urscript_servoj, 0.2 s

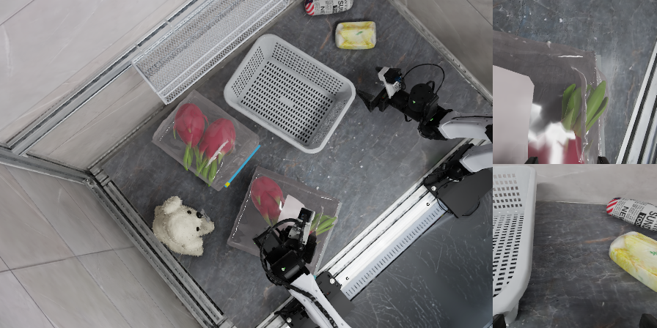R joints 5 87 19 49 -2 -1, 385 -269 105, 94 11 -34, 12 -99 0, 93. L joints -3 65 45 -65 38 54, 173 190 136, 2 -62 -78, -86 -41 30, 40. Camera 305 304 1351, 11 -9 -99, -65 -76 0
servoj([0.0854, 1.5200, 0.3270, 0.8578, -0.0428, -0.0247]) # right
rq_move(0) # right
servoj([-0.0588, 1.1361, 0.7836, -1.1371, 0.6685, 0.9383]) # left
rq_move(146) # left

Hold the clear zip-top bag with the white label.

servoj([-0.0583, 1.1373, 0.7798, -1.1662, 0.6916, 0.9477]) # left
rq_move(147) # left
